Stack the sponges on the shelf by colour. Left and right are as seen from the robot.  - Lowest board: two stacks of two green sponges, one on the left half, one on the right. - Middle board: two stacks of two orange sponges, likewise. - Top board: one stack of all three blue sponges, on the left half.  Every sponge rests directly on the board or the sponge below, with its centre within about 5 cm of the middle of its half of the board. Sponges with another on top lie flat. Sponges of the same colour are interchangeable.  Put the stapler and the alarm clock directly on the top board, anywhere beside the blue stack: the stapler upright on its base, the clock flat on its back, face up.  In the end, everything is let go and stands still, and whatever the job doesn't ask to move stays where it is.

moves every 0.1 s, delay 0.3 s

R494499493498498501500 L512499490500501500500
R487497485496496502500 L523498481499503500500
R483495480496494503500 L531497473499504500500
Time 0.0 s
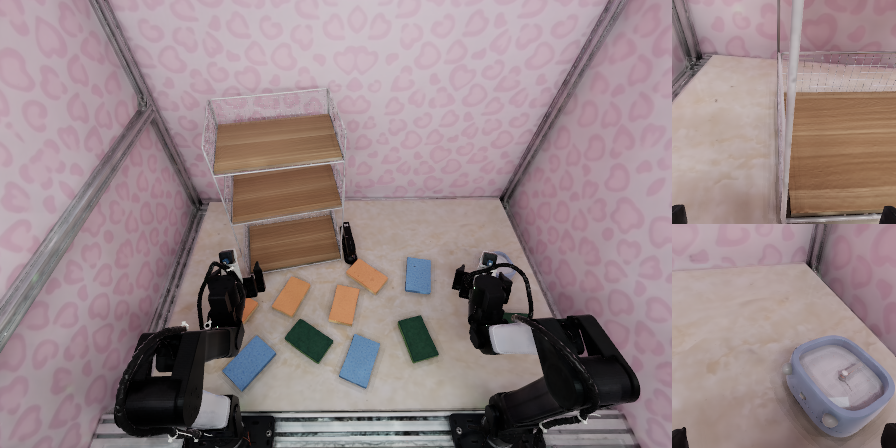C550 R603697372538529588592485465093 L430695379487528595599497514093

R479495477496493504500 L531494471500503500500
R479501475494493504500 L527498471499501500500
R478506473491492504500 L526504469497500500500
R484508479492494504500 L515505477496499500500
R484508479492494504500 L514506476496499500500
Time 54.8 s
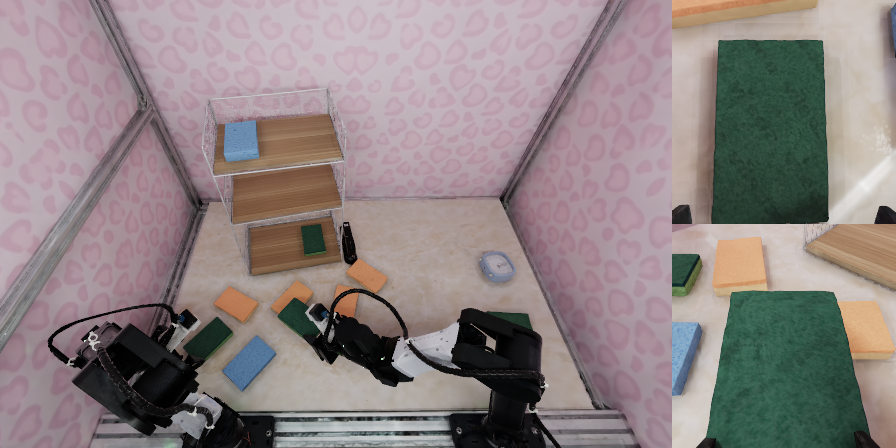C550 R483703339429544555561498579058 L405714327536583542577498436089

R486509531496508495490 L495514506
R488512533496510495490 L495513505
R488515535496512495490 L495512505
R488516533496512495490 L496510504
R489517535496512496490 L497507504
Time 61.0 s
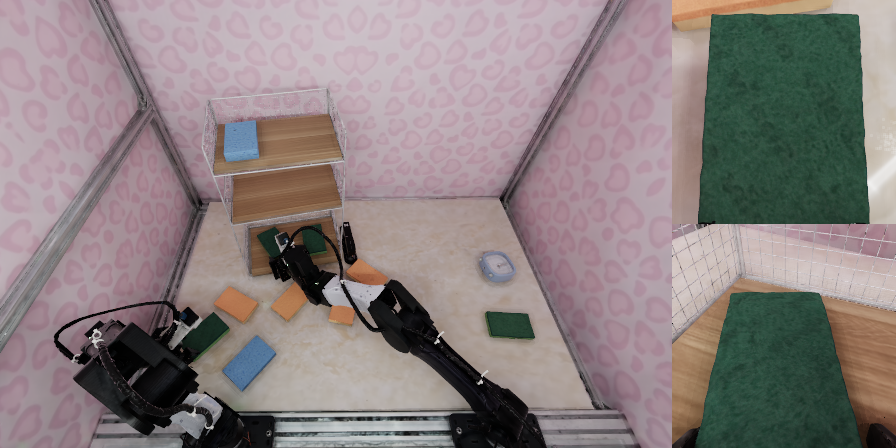C550 R458716403450536579584497555079 L404715329534584542577500437055

R520446464501503502500 L525466534502475497490
R523440462501505502500 L527474530502474496490
R520434467502506505500 L526487521500474495490
R519435472502507506500 L523500514497474495490
R515450484502506506500 L510506508496479497490
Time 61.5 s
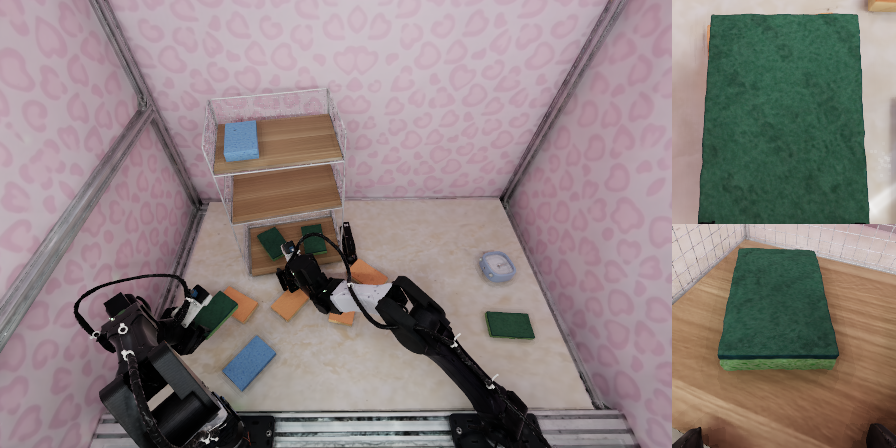C550 R465714392452544576583494556079 L413703340528582551584505446055

R519459484501507504508 L511508510498480500490
R524464481500506503508 L514511513499479502490
R530465473499507501505 L525514515500480503490
R520461480500505503500 L513509514502481503490
R521458483501505505500 L506508520504479503490
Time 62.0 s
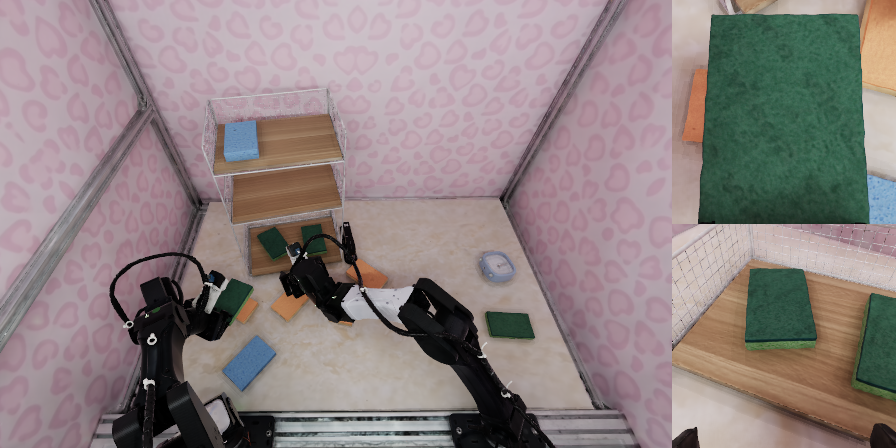C550 R472702381455544578585495553085 L426701344524581553592497462055

R527463483501504505500 L506508526505477504490
R537470479500504502500 L516511530506479504490
R526471485501504503500 L507508525505481504490
R527470489502503504500 L501506531507478503490
R531474491502501505500 L501502538509477503490
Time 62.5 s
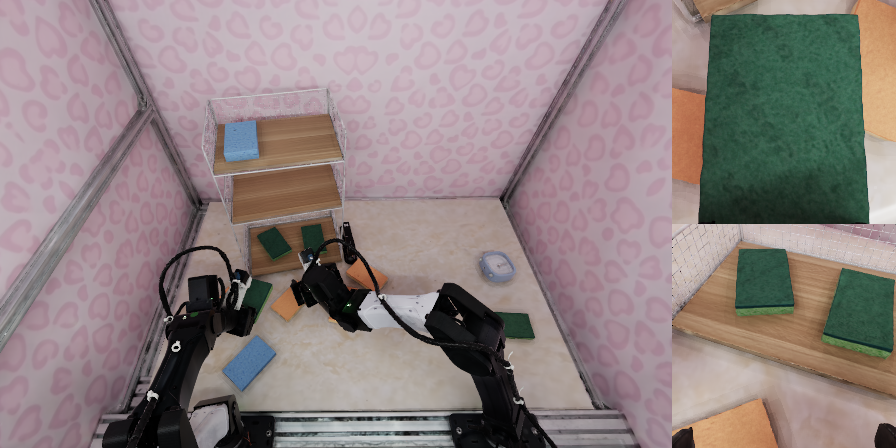C550 R482697371458548577586494551087 L440706347519583553596496472055

R541479488501500504500 L510503545510478503490
R527475494502499505500 L504497539510482503490
R527473501504498507500 L499487548514480503490
R529477502505495507500 L497482555516479503490
R538484499505492506500 L501484561515479503490
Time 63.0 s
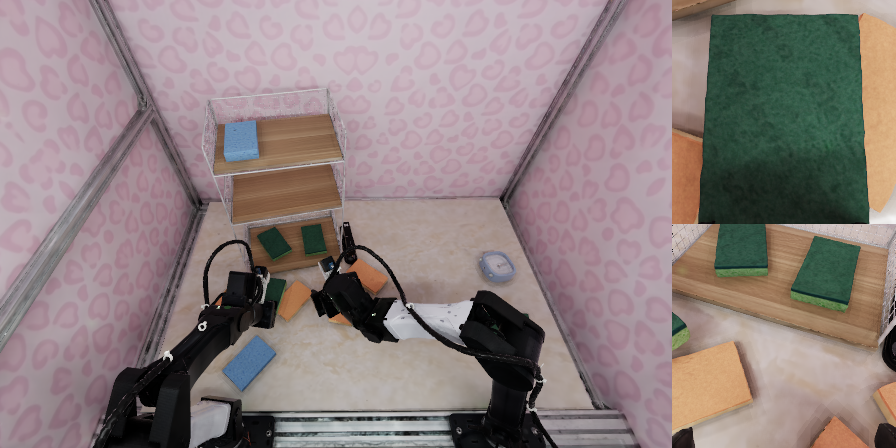C550 R496696364460552575586494551087 L449714354511585552599497485055

R524480501506494506500 L500486547513483503490
R519478505508491508500 L495483546513482503490
R520480507509489509500 L492482548513481503490
R530486506508487509500 L493483556513480503490
R521482508508491508500 L493484545512484503490
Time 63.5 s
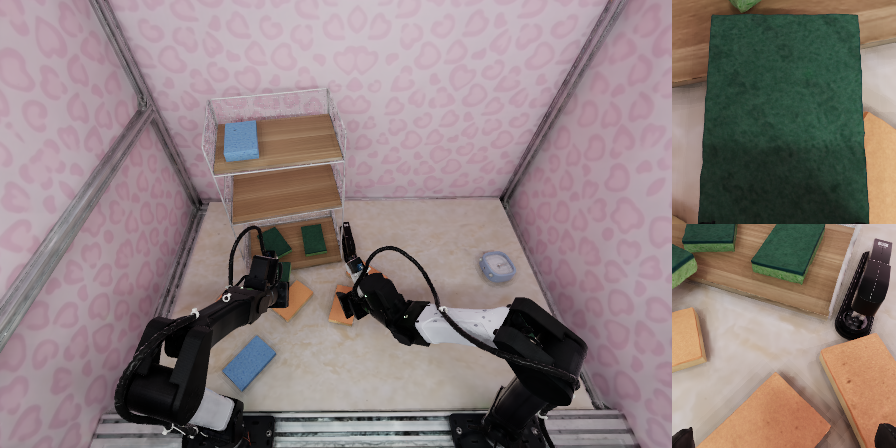C550 R511697363457553573584495553087 L453714368501582557600498500055

R515480509510488509500 L491485539512484503490
R513482510511486510500 L488485536512484504490
R523490511511484509500 L488485541512483504490
R517486510510488508500 L489485533511485504490
R510490510511487507500 L488485530510485504490
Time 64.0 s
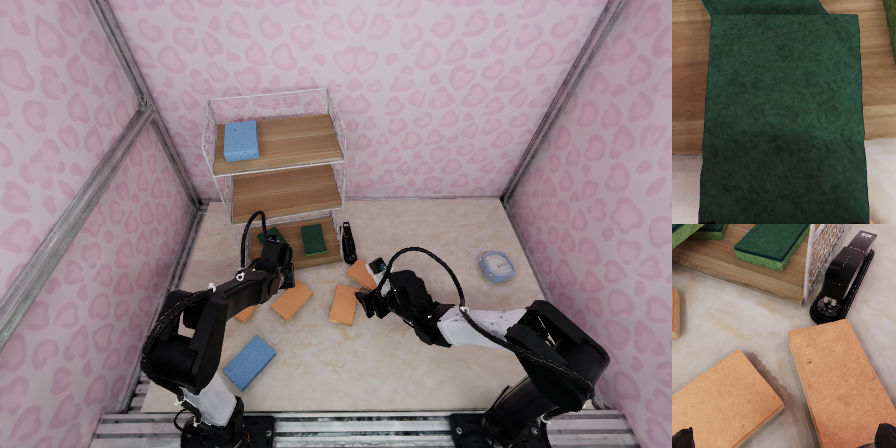C550 R524700365448551569579498561087 L454713381493579561599499513055

R507497509510486507500 L488486527510485504490
R512505510508486506500 L487488527509485504490
R513504509507489505500 L487490520508486505490
R502500507508490504500 L486493516507486505490
R495498506508491504500 L487495514507487505490
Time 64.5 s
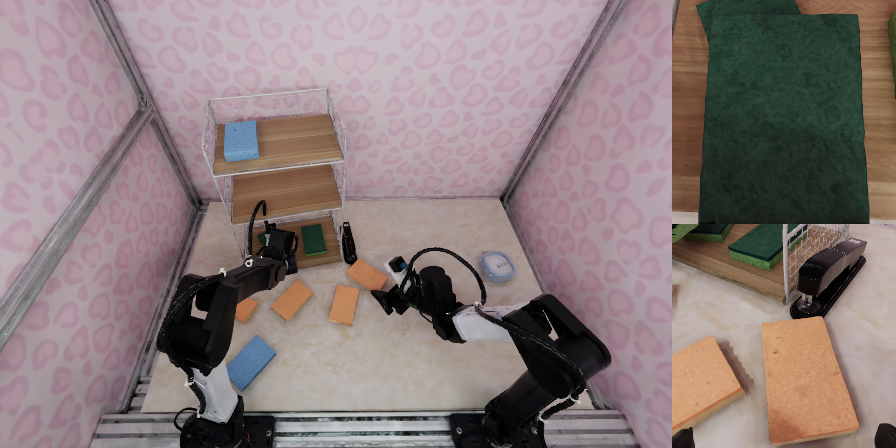C550 R535704369439544565573499569087 L454711392485575564597498524055

R494501505507493503500 L487497514507488505490
R495500506506495502500 L487497513506488505490
R497494508506496502500 L488494512507490504490
R497490508507497502500 L488492512507491504490
R497488507506498503500 L487494511507492504490
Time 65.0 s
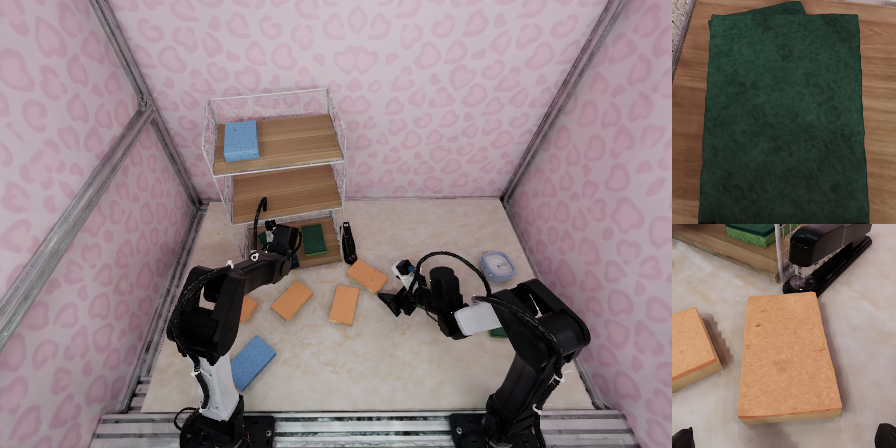C550 R538711371433543561567501574087 L453713396478574563594500533055

R496488507506498503500 L487496513507493504490
R496489507505499502500 L486497514507493504490
R497490506505499502500 L487495515507493504490
R497491506504499502500 L487492514508494504490
R498492505503499501500 L487489513508494504490
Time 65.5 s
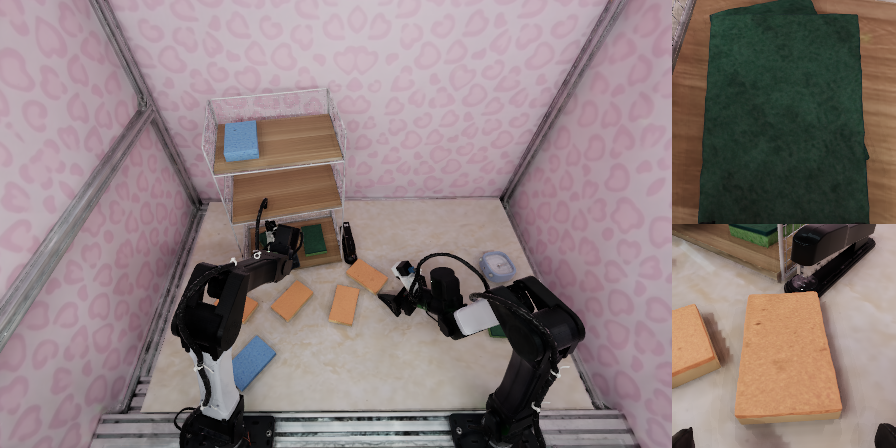C550 R538711371432541560566499575087 L453715396477575562594500535055

R498494504 L487489512508494504490
R499497502 L487490510507494504490
L487490510507494504490
L487490510507494504490
L488491508506494504490
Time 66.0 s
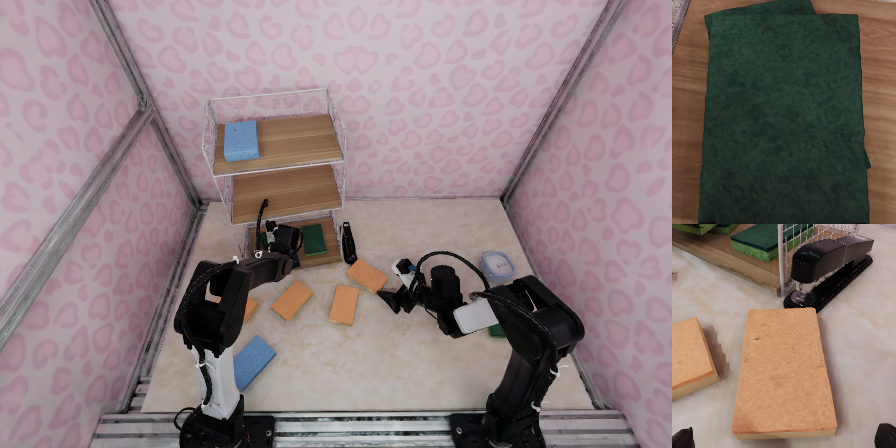C550 R537709373431538561565498576087 L453716398477574563594499535055

L491493506505495503490
L495496503503497502490
L498498502
hold
hold
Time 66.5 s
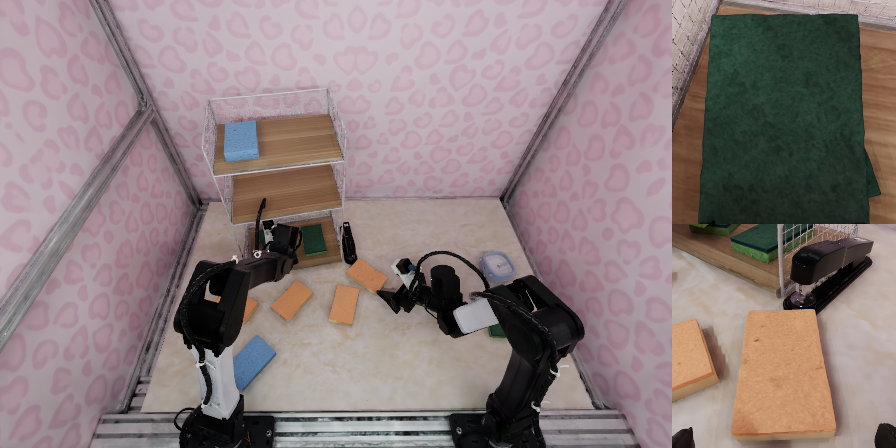C550 R537709373430538561565497576087 L450714400472570566592500539055

hold
hold
hold
L501500499499500500526
L501500499499500500526
L501501499499500500522
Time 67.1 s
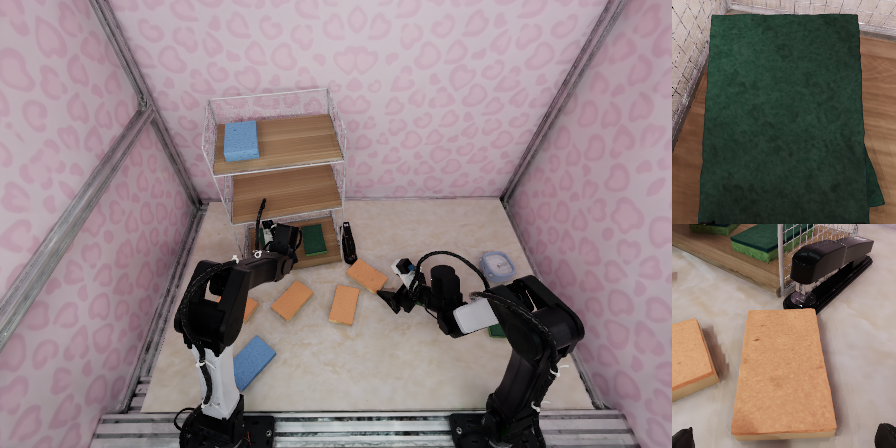C550 R537709373431538561565498576087 L449713400471569566592500540055

L500502498
L500503497
L500503497
R492504506 L503499494
R483510511501499501500 L506496491
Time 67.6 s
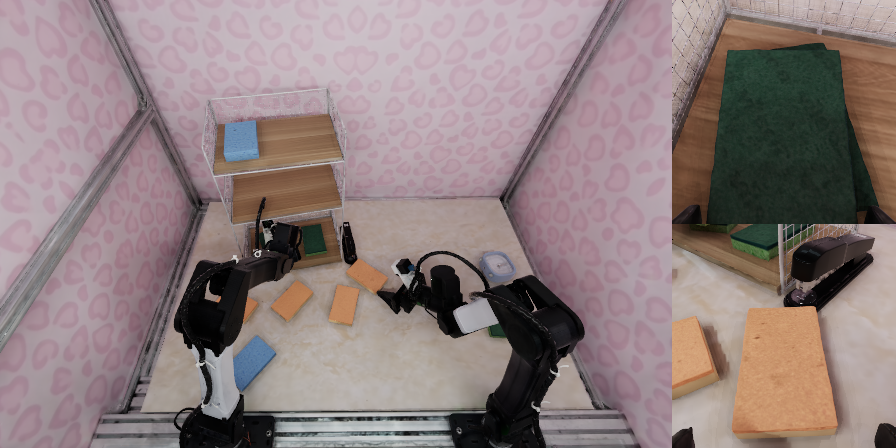C550 R537709373431539561565498576087 L449713401471569567591500540079

R483518512 L507492489
R486528508 L507488487
R493528504 L506485485
R495522506 L504482483
R495515507 L502485479503498500500
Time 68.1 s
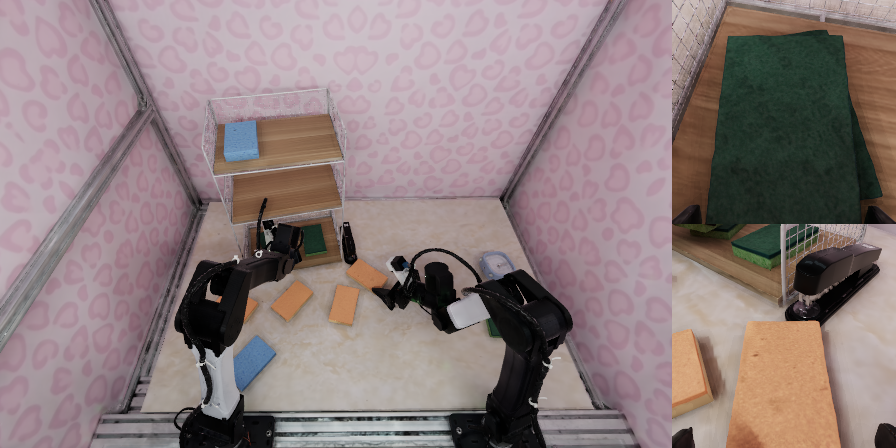C550 R533711376429538560564497577087 L450714399470570565591501541079

R495513506 L501490475503496500500
R497509503 L500495469502492501500
R498507502 L500496465502488501500
R499505501 L496495462502485500500
R499506500 L492494459502483500500
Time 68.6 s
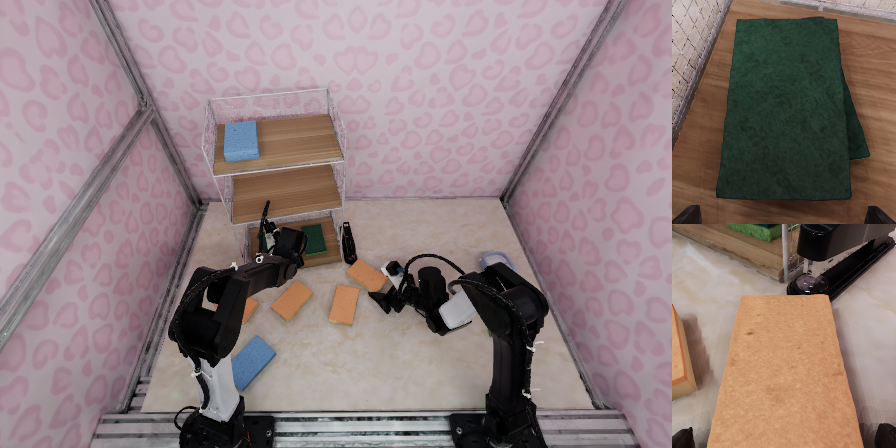C550 R532719377429539560564497577087 L452711393469570565591501542079

R499507500 L485491458501481499500
R499507500 L482489458499480499500
R499507499499501500460 L479487456498480499509
R500503500499501500460 L476487454498480500509
R501502500499500500460 L472488452498480500506
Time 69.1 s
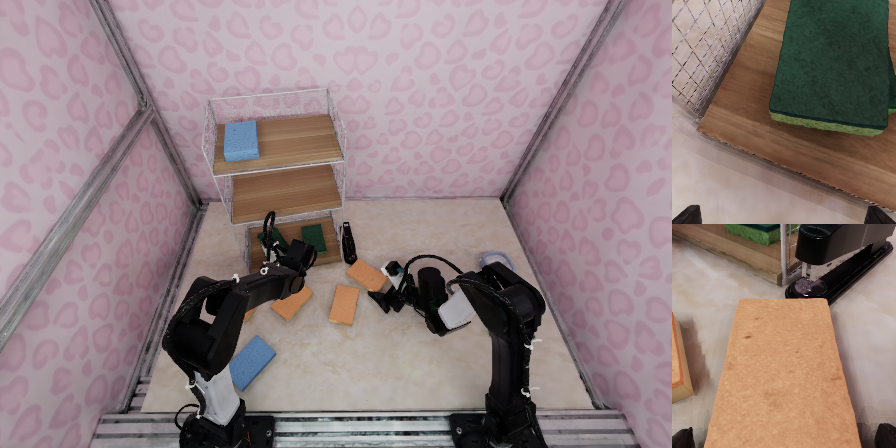C550 R532719377429537560564497577087 L452711381460570559583500556079

R501502500499500499460 L469490450497480501500
R501499499499500499460 L468495450497481502500
R501497499499500499460 L470498453497482503500
R501497499 L475500462498486504500
R501493499 L477503468498488504500
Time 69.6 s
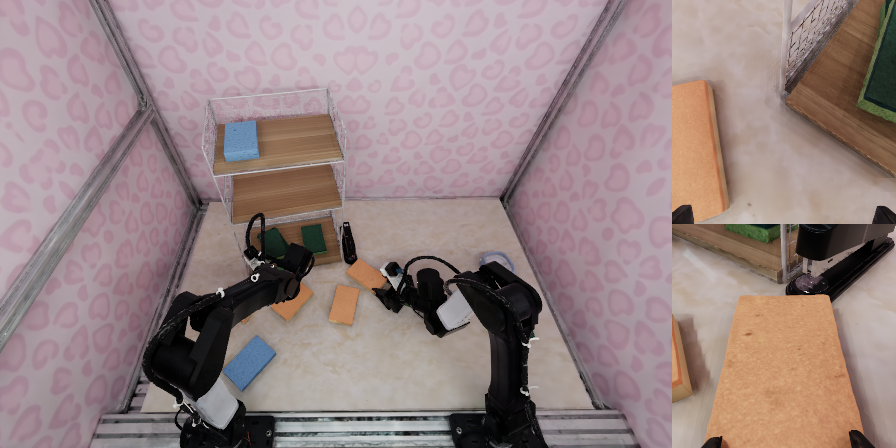C550 R531719377430537561564497576054 L445705368450571549568497574087

R501489499 L478505473498490504500
R501487499 L480505476498491504500
R501484499 L483505481499493504500
R500482500 L486503485499495503500
R500482499 L487504486498496503500
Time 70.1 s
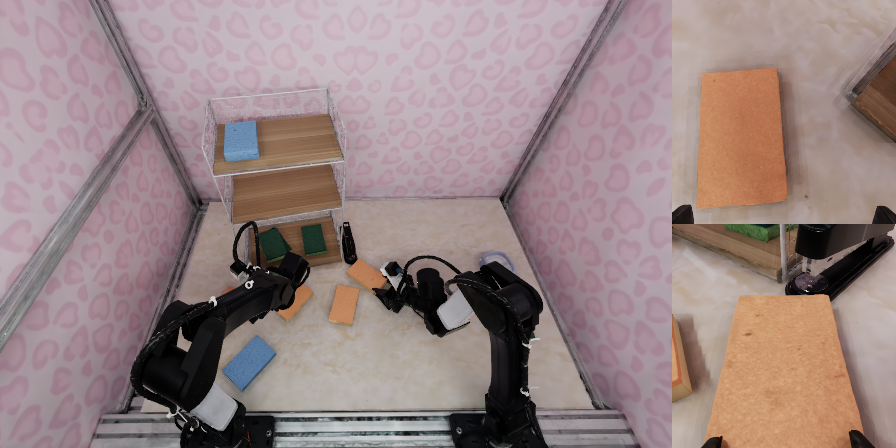C550 R531719377430538561565497576054 L439706359442571540555498583087

R500482499 L488504488498496503500
R500482499 L489505488498497503500
R500482499 L489507488498497504500
R500484499 L489507488498497504500
R500487500 L490505489498498504500
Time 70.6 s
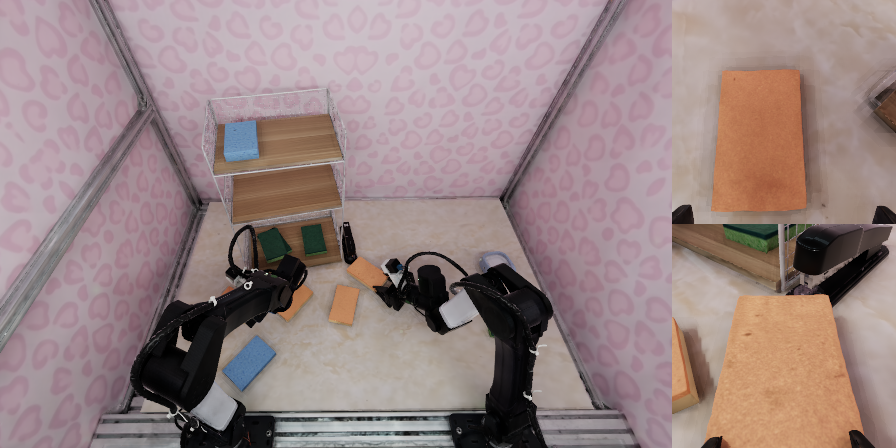C550 R532716377430538561565497576054 L437707357440571538551497586087

R499489500 L490504490497498504500
R499490500 L491504490497499504500
R499489500 L491504490497499504500
R499488500 L491504490497499504500
R499489501 L493504491497499503500
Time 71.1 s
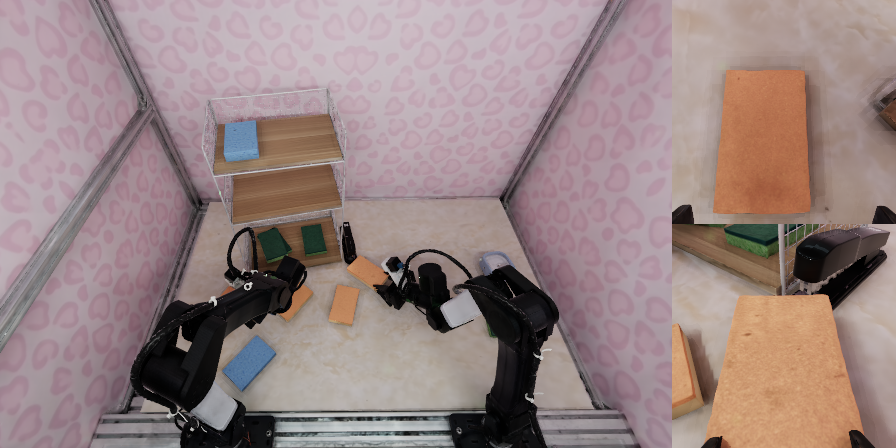C550 R532714377430539560565498576054 L436708357440570538550496587087

R499493501 L495501494498499502500
L497500496
R500502498 L498500497
R500502498 L499500498
hold
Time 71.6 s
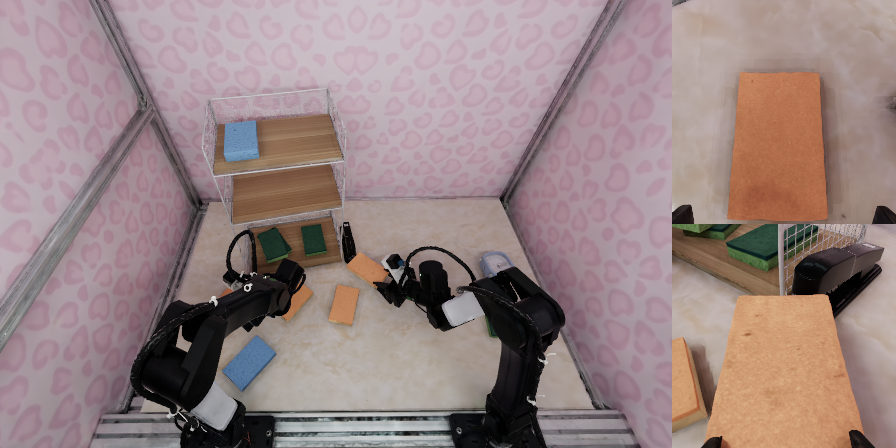C550 R532711378430538561565497576054 L434709355438569536549499587087

hold
hold
hold
hold
R502492495 L495510504
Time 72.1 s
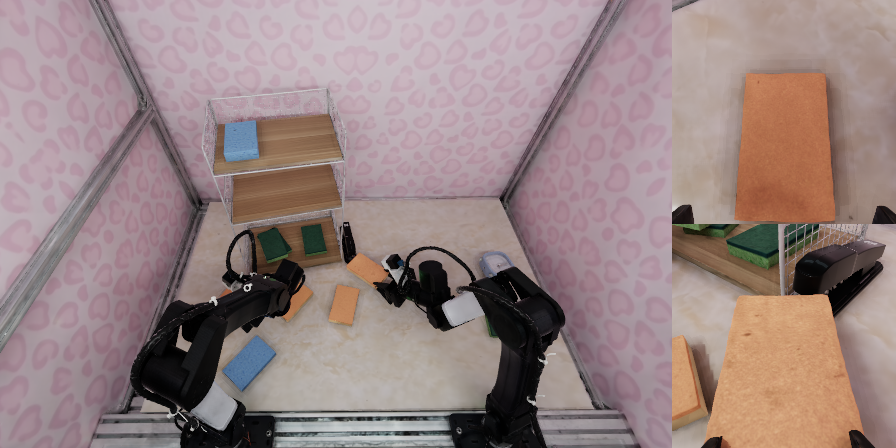C550 R531711378430538561565497576054 L434709354437569535548500587087

R504484491 L490520507
R502472488501502501490 L490528507
R500467487501505502490 L495530509
R494467487501507503490 L501524511502504499500
R492471488499509503490 L503518511502504498500
R492473489499510504490 L503515510502503498500
R492473490499511504490 L503513509502503498500
